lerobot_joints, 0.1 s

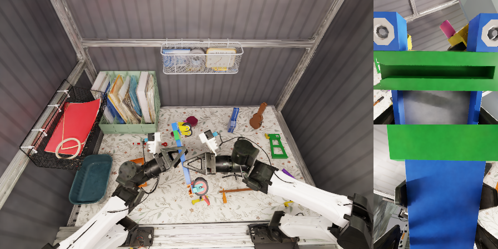R joints 50 69 52 14 -37 61, 167 56 337, 4 100 -5, 43 -6 -90, 89. L joints -30 48 26 39 34 -77, 211 73 349, 40 -88 26, -42 7 90, 76. Camera -107 67 894, 63 -1 -78, -2 -100 0
{"right_j1.pos": 50.3, "right_j2.pos": 69.3, "right_j3.pos": 51.7, "right_j4.pos": 13.5, "right_j5.pos": -37.2, "right_j6.pos": 61.4, "right_grip.pos": 100, "left_j1.pos": -30.0, "left_j2.pos": 48.2, "left_j3.pos": 26.3, "left_j4.pos": 39.2, "left_j5.pos": 34.4, "left_j6.pos": -77.3, "left_grip.pos": 86}

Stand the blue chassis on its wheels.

{"right_j1.pos": 47.6, "right_j2.pos": 66.1, "right_j3.pos": 49.9, "right_j4.pos": 9.6, "right_j5.pos": -41.0, "right_j6.pos": 60.9, "right_grip.pos": 100, "left_j1.pos": -30.0, "left_j2.pos": 47.8, "left_j3.pos": 26.1, "left_j4.pos": 39.7, "left_j5.pos": 34.3, "left_j6.pos": -77.5, "left_grip.pos": 39}
